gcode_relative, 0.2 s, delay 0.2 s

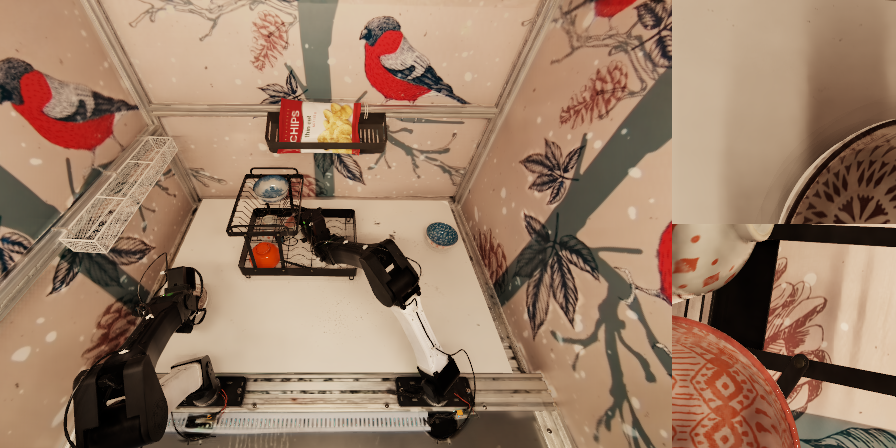R 531 93 118, 84 45 -31, 27 15 95, 46. L 185 423 50, 20 47 -86, 97 0 22, 7. Camera -139 -32 861, 65 -1 -76, 0 -100 1

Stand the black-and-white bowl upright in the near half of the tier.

T1 G91 G1 X-6.9 Y-14.3 Z6.7 A0.4 B0.4 C-0.7 S46.5
T2 G91 G1 X1.6 Y-7.5 Z15.1 A0.4 B-0.5 C-2.4 S0.0
